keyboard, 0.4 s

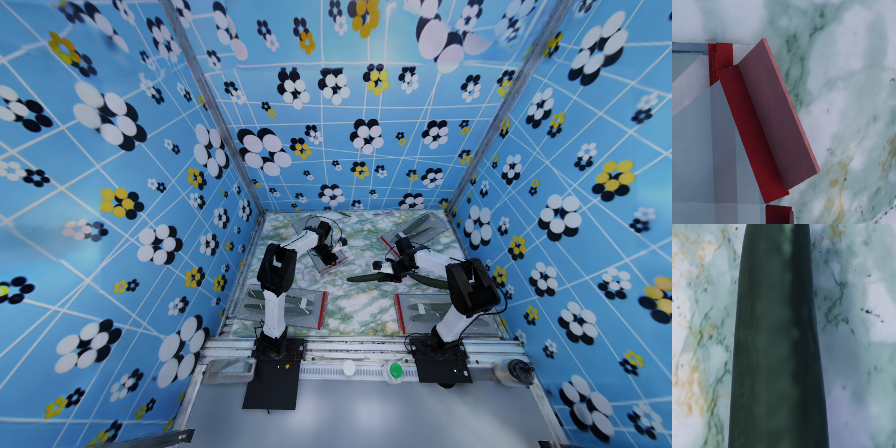R 167 863 409, -65 76 -1, -5 -3 100, 31. L -43 869 486, 40 91 -8, 48 -28 -83, 1. Camera 915, -3 76 65, 100 4 0

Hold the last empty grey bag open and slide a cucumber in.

R> f2 x4 L> d18 r15 w21 k12 q9 l10 x1
